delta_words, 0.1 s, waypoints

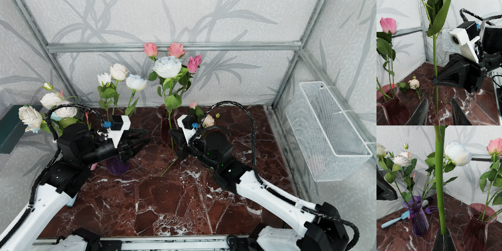R -58 545 413, -78 3 63, 63 5 78, 1. L -135 509 369, 89 10 45, 45 2 -89, 30. Camera 882, 0 78 63, 100 0 0

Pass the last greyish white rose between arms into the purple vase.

R down 1 tipaway 0 close 1 L right 15 up 13 away 13 tipnear 1 ccw 2 tipright 1 close 1
